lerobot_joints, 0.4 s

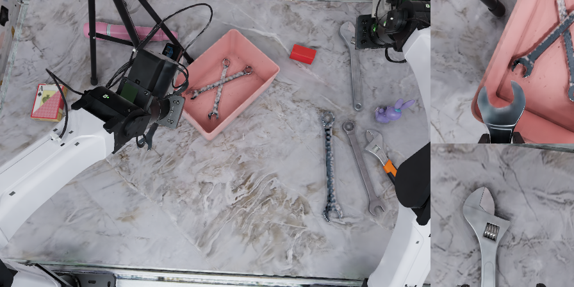R joints -1 136 124 -47 8 -6, 583 -338 103, 50 -15 -85, 0 -98 18, 44. L joints -29 105 76 -32 -9 -9, 404 111 99, 50 -10 -86, -30 -95 -6, 18. Camera 138 -12 732, 26 2 -96, 5 -100 -1
{"right_j1.pos": -0.7, "right_j2.pos": 136.4, "right_j3.pos": 123.9, "right_j4.pos": -47.3, "right_j5.pos": 8.5, "right_j6.pos": -6.2, "right_grip.pos": 47, "left_j1.pos": -29.4, "left_j2.pos": 104.8, "left_j3.pos": 76.0, "left_j4.pos": -32.4, "left_j5.pos": -8.5, "left_j6.pos": -8.7, "left_grip.pos": 19}

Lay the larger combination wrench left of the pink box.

{"right_j1.pos": -0.7, "right_j2.pos": 136.4, "right_j3.pos": 123.9, "right_j4.pos": -47.3, "right_j5.pos": 8.5, "right_j6.pos": -6.2, "right_grip.pos": 48, "left_j1.pos": -27.3, "left_j2.pos": 105.9, "left_j3.pos": 63.8, "left_j4.pos": -13.5, "left_j5.pos": -9.5, "left_j6.pos": -8.4, "left_grip.pos": 0}
